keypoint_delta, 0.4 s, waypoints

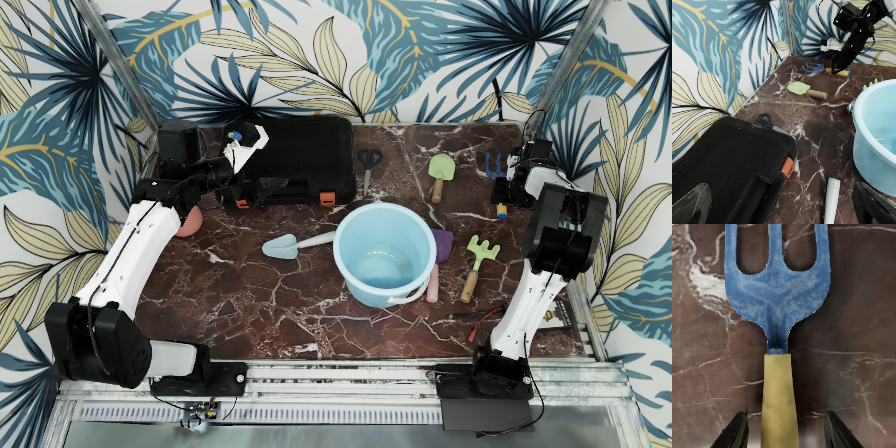R 434 915 602, 6 91 41, 99 0 -16, 49. L -142 636 506, 79 37 49, 47 16 -87, 93. Camera 940, -2 87 50, 100 2 0

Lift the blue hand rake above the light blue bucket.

R498504499547501489450501505 L561427527465498351598512378
